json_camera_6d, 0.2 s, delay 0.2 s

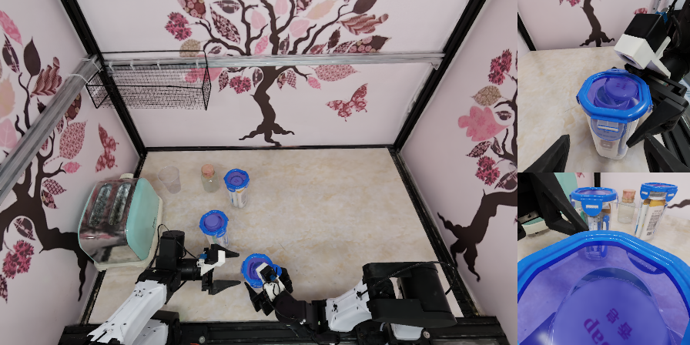R 0 302 779, -61 -37 70, 77 -51 39, 78. L -66 267 746, 97 6 23, 9 81 -58, 72. Camera 875, -1 -64 -77
{"right": {"position": [0.000, 0.302, 0.779], "rotation": [-0.209, -0.777, -0.593, 0.766, -0.507, 0.395], "gripper": 0.078}, "left": {"position": [-0.066, 0.267, 0.746], "rotation": [0.225, -0.584, -0.779, 0.087, 0.809, -0.581], "gripper": 0.072}}

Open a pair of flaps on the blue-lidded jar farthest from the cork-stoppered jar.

{"right": {"position": [-0.004, 0.292, 0.766], "rotation": [-0.092, -0.733, -0.674, 0.771, -0.481, 0.418], "gripper": 0.086}, "left": {"position": [-0.066, 0.267, 0.746], "rotation": [0.225, -0.585, -0.779, 0.087, 0.808, -0.582], "gripper": 0.072}}
